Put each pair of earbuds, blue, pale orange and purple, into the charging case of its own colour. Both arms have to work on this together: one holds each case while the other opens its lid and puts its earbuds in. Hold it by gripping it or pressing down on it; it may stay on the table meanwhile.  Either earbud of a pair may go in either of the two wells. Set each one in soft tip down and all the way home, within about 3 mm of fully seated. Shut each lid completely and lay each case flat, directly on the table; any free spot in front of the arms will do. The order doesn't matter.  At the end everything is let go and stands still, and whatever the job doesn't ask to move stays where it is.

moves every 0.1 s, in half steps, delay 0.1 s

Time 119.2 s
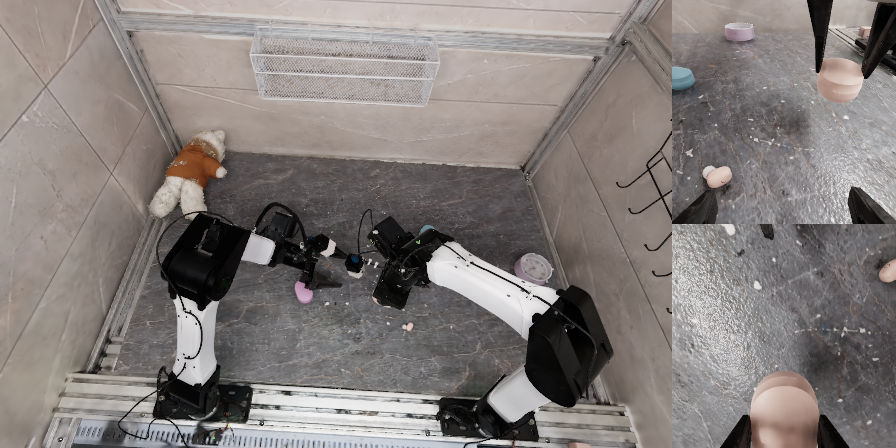C556 R534696333486599507540499592040 L511704352595523480480497402078

R456480432519378523500 L482458363487532487500
R451480441521374525500 L480454365485530485500
R437476453524374527500 L485456367483528483500
R432474458526374529500 L489458370483524483500
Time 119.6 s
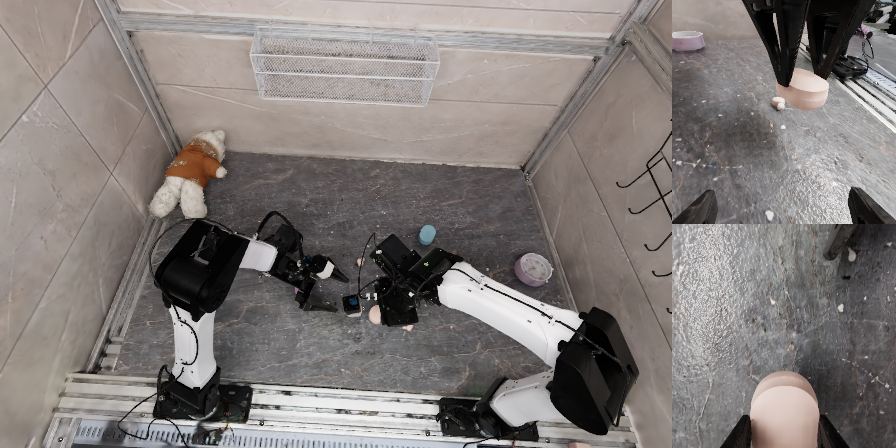C556 R531695320477597503478492597040 L509701332591519463463495407078

R430474464526382529500 L497468402485516487500
R432472466524390529500 L504472436489510489500
R442474471520410527500 L513472473495504488500
R451474477517426525500 L515472485497502490500
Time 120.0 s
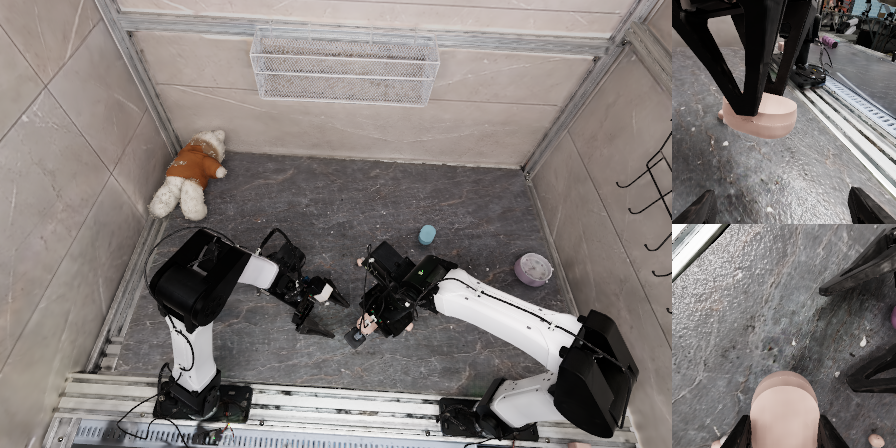C556 R524694315468595498432479570040 L509701318588515455456490411078

R459476484511448521500 L515468485497502490500
R465478488507462518500 L517464485497502490500
R471480492503476514500 L513462485497502490500
R476480493501484512500 L511462485498502492500
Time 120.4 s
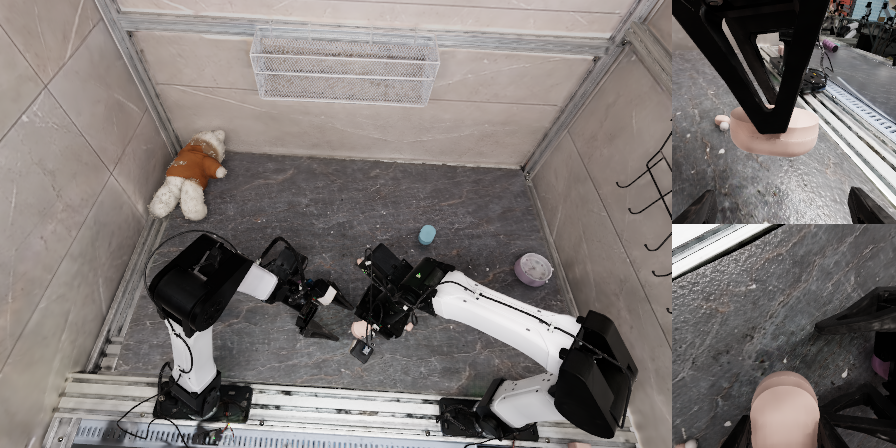C556 R521693313465593496419472551040 L511701316588513455456490411078

R476480493499488512500 L507462488498502492500
R476480495499490512500 L505464486498504492500
R476480495499492512500 L503468486498504494500
R478482497499494510500 L501470484500504494500
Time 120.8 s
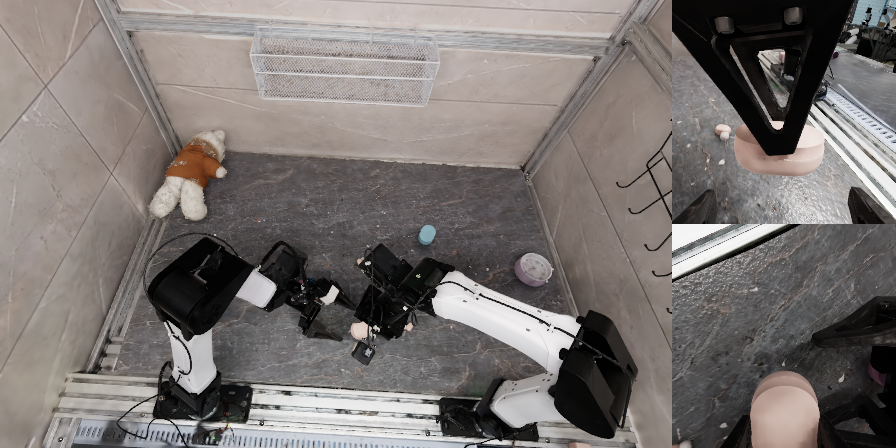C556 R520693313464593495418470548040 L513698316589512455457490411078

R484486499500496508500 L499474484500504494500
R492492500 L497478484500504494500
L495480486500504496500
L495482484
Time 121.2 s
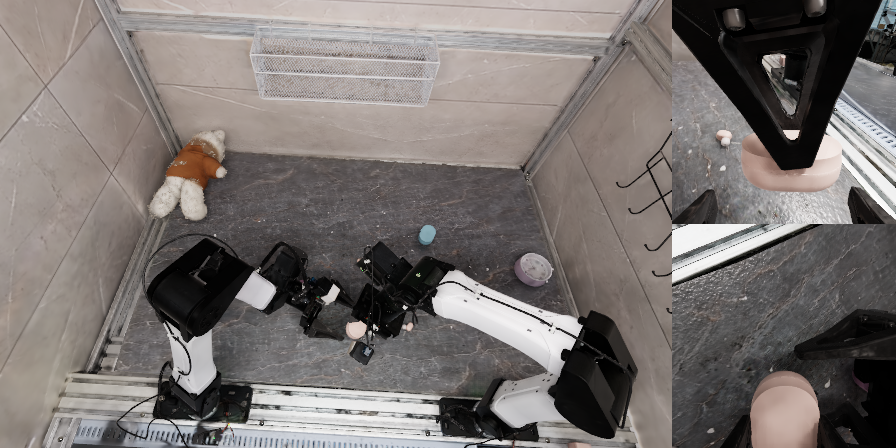C556 R518691312460591494418467546040 L513697316589511456457490410078

L495484484
L495486484
L495492488
L498498492
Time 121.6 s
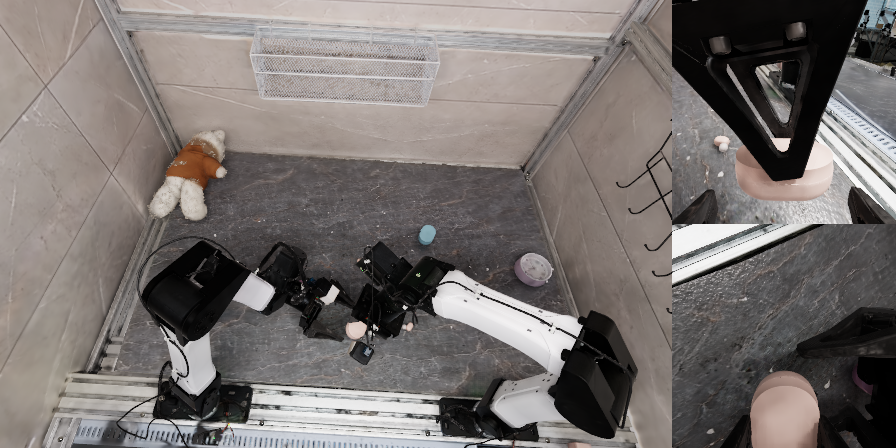C556 R518691312460591494418467546040 L513695315589510455456492411078

hold
hold
hold
hold
